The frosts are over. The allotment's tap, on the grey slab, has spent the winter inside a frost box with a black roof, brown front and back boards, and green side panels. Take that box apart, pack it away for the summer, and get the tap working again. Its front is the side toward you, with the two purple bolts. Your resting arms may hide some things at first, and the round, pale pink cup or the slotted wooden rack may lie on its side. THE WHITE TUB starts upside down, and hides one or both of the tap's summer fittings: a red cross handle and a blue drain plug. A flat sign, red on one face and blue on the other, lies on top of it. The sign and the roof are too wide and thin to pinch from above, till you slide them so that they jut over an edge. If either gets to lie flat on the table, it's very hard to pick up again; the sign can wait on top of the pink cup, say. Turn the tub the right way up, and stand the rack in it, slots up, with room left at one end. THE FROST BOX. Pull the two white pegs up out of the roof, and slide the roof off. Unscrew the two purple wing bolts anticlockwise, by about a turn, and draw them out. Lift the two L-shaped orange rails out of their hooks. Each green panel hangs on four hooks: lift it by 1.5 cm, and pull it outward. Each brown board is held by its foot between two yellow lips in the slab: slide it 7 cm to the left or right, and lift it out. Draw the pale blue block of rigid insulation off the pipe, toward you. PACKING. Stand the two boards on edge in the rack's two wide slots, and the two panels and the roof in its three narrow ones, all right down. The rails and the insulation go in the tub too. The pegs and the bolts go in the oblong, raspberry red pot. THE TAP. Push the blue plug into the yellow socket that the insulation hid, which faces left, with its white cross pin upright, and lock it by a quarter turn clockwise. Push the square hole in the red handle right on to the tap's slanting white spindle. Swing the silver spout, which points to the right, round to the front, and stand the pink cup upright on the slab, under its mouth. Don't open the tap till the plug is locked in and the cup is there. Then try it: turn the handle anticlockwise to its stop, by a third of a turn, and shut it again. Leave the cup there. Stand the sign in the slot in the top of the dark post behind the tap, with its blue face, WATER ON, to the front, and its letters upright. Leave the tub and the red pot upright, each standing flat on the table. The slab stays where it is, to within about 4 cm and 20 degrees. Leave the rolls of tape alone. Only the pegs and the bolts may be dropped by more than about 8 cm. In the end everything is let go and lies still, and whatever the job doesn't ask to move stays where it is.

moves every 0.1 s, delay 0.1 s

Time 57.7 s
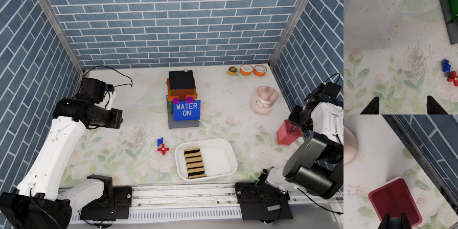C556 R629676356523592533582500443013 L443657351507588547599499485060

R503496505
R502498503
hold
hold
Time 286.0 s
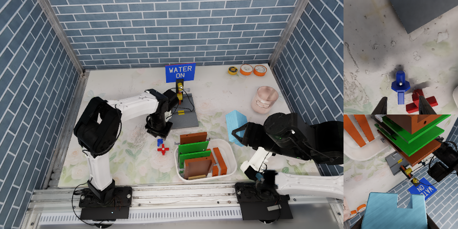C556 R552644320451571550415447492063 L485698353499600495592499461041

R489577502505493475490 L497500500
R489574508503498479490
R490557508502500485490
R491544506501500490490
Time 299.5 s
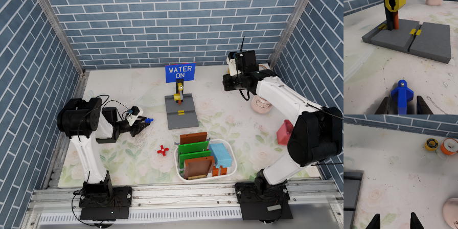C556 R569662405493578563599498513035 L468704381582533547549502413035

R584554468453516497500
R574548468456515500500
R555546464461511501500
R540544462464509502500
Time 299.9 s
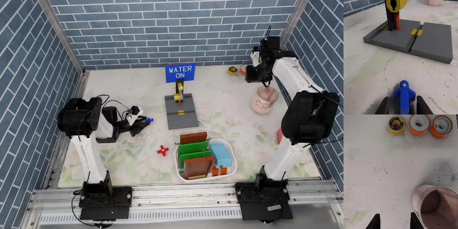C556 R595664412501588548600500497035 L468704381582533547549502413035

R526544458467506502500
R518541460470505502500
R511541458472504501500
R506540458473503501500
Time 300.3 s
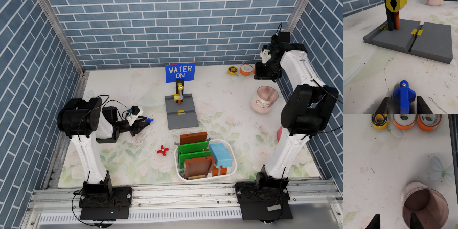C556 R600665412501591542600502494035 L468704381582533547549502413035

R506540458474503500500
R506540459475503500500
R507539460475503500500
R507540460475503500500
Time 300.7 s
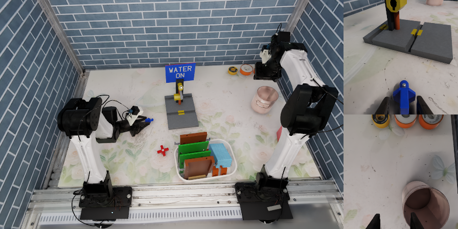C556 R600666411500592540600502494035 L468704381582533547549502413035

R506536461476503499500
R503527465480502499500
R500517469485501500500
R498511474488501501500
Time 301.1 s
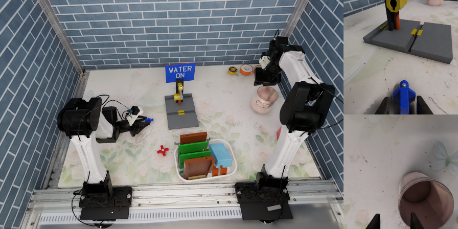C556 R602673407502596528600500492035 L468704381582533547549502413035

R498507480491501501500
R498502487494501501500
R499501492497500501500
R499500496
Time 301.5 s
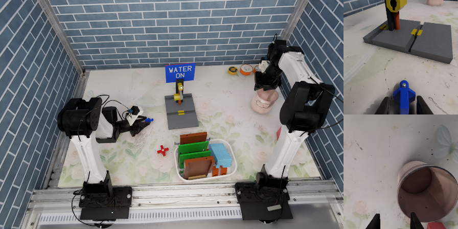C556 R602675402502598521600500492035 L468704381582533547549502413035

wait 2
R499498501
R499498501
R500498501
R500498501
R500497501
R500497501
R500497501
R500497501
R500498501
R502500503502496499500 L500500499499501500465
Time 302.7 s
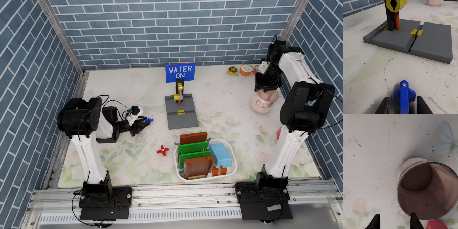C556 R602675401502598520600500492035 L468704381582533547549502413035

R503502504503493499500 L500500500499501500465
R503509505503493499500 L500500500500501500488
R502514506502495499500 L500499501501500500493
R500517508502497500500 L500499501501500500493
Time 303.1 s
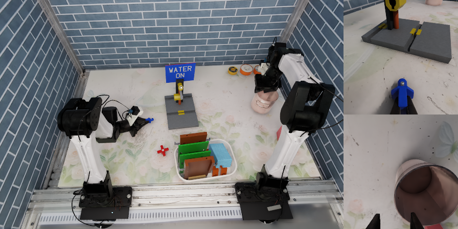C556 R603679402502598520600499496035 L469704380582533546548501412008

R499519510502498500500 L500499501501500500493
R498523509 L501488500500501499493
R498527508 L502478499500502498493
R497526506499498501500 L511466505502506493493
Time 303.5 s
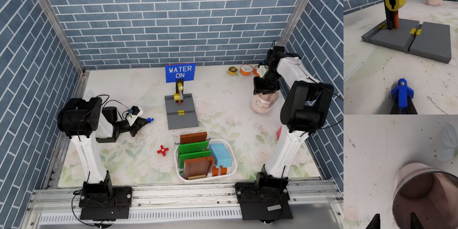C556 R603683403502598522600499496035 L469704380583534545548500412008

R498524505 L519456513505510489493
R498520505498498501500 L533460526505516485493
R497517503497499501500 L544467534503521483493
R497515503497499502500 L546477537502522484493
